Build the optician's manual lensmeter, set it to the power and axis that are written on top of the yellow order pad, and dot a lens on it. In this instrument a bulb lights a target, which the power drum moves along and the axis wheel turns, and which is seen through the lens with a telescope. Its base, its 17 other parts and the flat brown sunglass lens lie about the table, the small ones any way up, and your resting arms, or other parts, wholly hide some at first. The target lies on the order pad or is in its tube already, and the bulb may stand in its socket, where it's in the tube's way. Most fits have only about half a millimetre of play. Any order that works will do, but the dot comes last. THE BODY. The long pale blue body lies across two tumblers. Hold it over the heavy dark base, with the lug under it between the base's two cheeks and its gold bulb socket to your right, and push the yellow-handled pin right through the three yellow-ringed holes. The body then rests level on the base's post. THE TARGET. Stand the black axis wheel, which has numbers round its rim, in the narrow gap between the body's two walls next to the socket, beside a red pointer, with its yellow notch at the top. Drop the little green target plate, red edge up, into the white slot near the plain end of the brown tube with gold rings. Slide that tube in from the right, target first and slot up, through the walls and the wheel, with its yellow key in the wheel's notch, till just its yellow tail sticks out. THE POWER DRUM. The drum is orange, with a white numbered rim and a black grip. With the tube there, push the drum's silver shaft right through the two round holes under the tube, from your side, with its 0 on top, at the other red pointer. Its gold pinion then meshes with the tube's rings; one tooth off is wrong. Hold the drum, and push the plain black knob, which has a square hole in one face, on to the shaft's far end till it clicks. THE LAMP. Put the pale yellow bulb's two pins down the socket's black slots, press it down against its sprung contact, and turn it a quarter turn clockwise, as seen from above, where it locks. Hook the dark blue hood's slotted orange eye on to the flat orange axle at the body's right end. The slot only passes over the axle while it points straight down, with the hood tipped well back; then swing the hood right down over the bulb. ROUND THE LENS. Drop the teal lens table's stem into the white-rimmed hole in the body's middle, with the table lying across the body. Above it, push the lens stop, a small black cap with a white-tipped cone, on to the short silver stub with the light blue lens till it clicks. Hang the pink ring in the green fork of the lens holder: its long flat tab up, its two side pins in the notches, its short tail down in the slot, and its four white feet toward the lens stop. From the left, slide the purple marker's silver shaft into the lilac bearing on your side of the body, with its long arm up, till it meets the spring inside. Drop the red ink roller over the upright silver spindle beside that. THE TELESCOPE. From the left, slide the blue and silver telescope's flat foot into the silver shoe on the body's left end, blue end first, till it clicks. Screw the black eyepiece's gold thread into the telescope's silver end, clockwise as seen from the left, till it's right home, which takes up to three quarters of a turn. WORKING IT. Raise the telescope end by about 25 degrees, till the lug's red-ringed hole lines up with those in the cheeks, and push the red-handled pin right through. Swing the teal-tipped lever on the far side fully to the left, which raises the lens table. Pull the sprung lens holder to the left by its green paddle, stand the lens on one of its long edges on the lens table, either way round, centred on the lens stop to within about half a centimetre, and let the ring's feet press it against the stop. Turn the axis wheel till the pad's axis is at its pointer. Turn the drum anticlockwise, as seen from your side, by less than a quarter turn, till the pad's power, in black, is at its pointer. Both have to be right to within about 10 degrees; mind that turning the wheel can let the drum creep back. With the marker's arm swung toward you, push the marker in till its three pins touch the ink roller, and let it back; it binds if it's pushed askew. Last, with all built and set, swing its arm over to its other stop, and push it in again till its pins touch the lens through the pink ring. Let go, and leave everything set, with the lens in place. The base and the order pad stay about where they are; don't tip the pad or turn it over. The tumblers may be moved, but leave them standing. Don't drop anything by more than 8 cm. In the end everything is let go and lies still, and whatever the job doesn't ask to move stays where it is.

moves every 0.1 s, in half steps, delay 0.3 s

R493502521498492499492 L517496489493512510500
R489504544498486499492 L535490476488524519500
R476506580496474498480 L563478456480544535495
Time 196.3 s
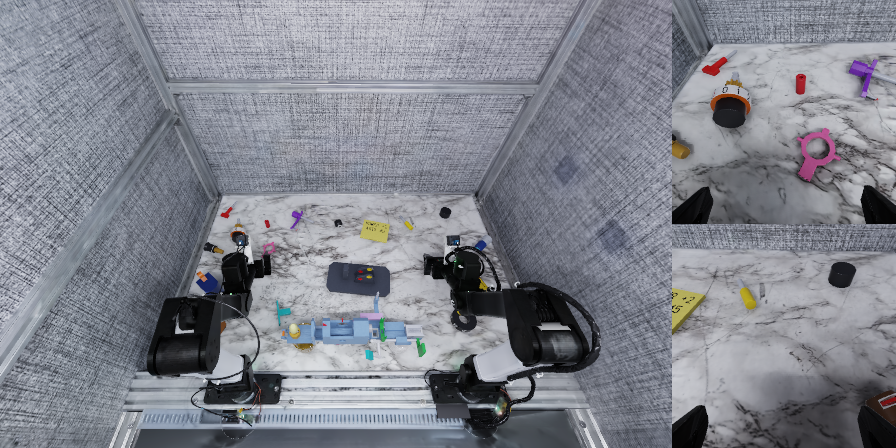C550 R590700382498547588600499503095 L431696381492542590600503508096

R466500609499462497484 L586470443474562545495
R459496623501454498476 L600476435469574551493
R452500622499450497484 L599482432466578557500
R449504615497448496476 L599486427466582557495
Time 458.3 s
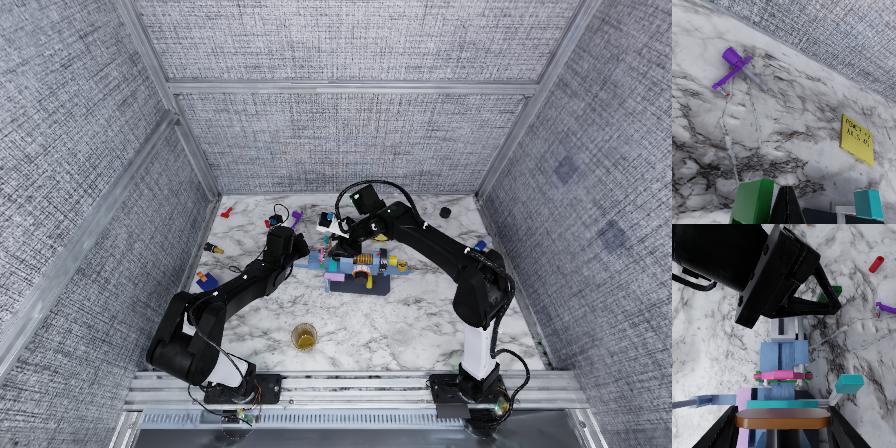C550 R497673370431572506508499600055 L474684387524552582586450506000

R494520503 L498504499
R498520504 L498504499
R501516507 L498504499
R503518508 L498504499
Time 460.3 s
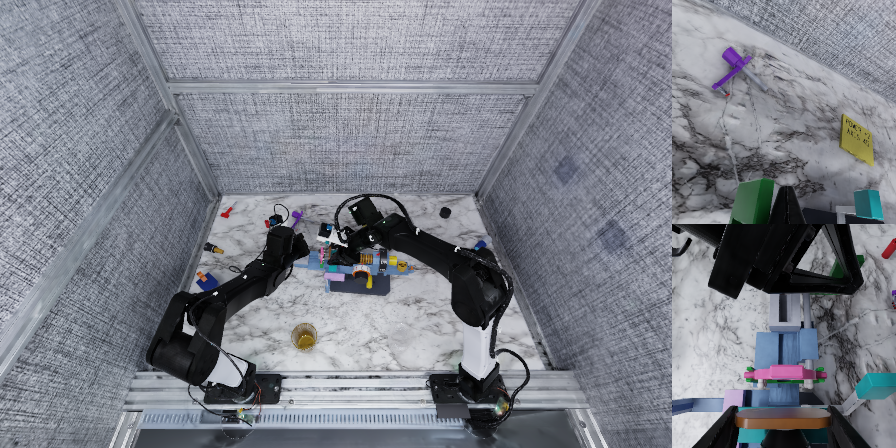C550 R497682370431572506508498600055 L474684387524552582586450506000

R504506502
R506510501
R508514502
R507512504
R504504505
R505502503
R504502500
R505502498
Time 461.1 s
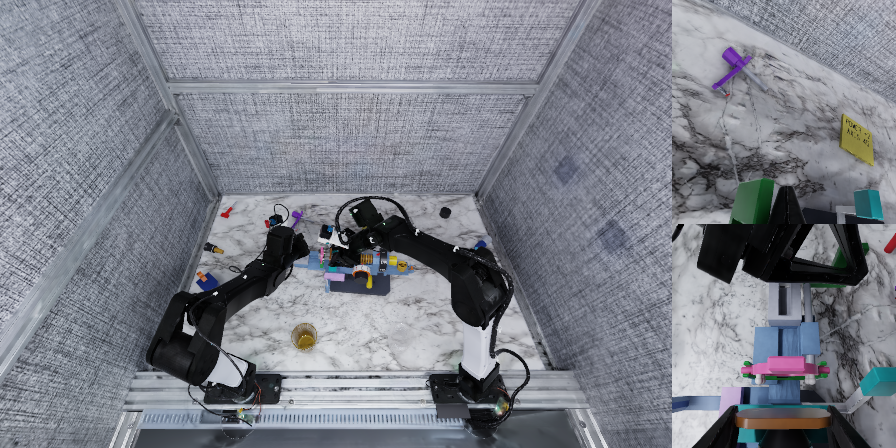C550 R497684370431572507508499600055 L474684387524552582586450506000

R505502498
R505502498
R505502498
R505502498
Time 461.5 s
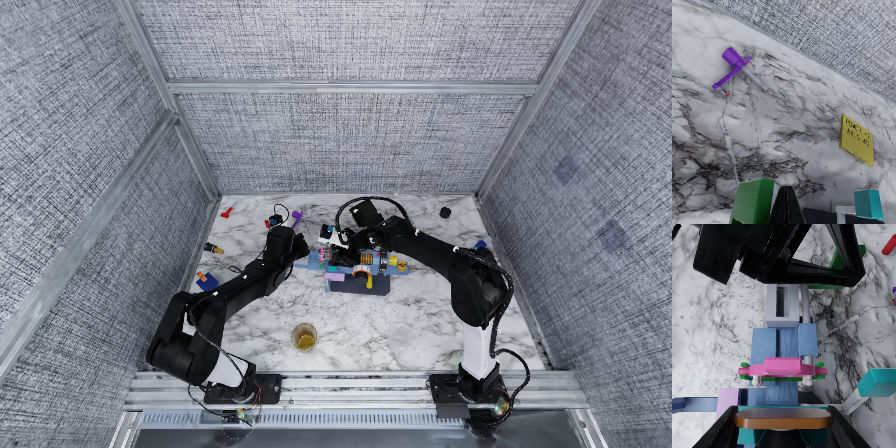C550 R497684370430572507508498600055 L474684387524552582586450506000

R505502498
R505502498
R504502497
R504502497
R504502497
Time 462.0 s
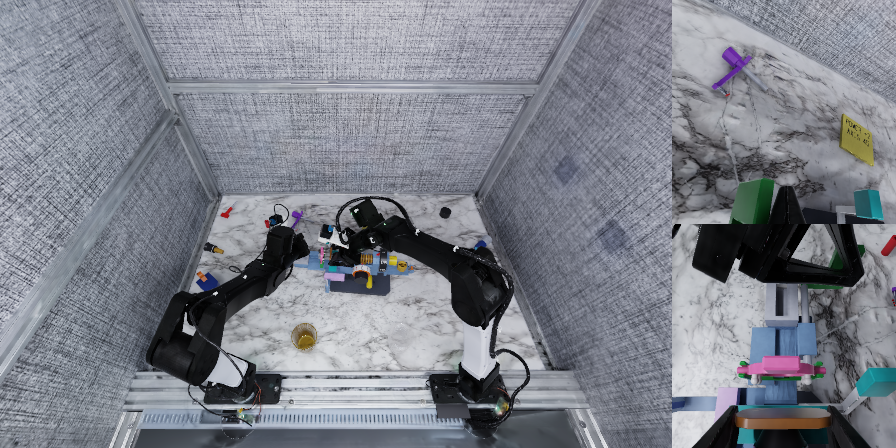C550 R498684370430571507508498600055 L474684387524552582586450506000

R504502497 L507504499
R504502497 L514504498
R504502497 L522504498498498499500
R504502497 L526504498
R502502496 L521496499
R502502496 L521488504
R502502496 L530466511512500495500
R502502496 L533466510512502495500
R502502496 L538468509510504494500
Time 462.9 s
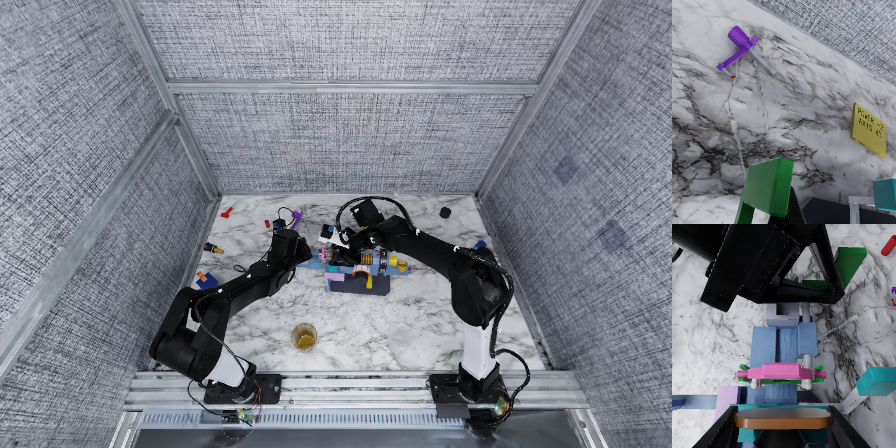C550 R498684371430571507508498600055 L475689385522557579587452511000

R502502496 L545468510511506492500
R502502496 L547468509509506491500
R502502496 L542468511511508492500
L542468511510510489500
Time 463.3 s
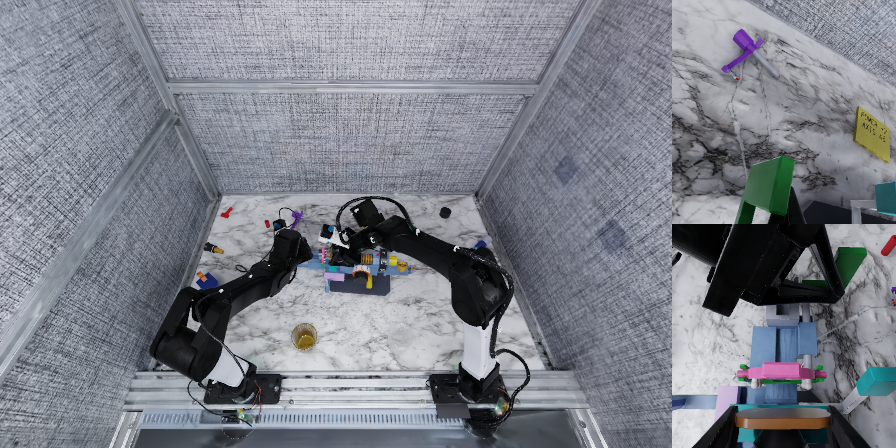C550 R498684371430571507508498600055 L475689385519557580588454513000

L542468511510510489500
L543468509510510489500
L543468509510510489500
L542468511510510489500
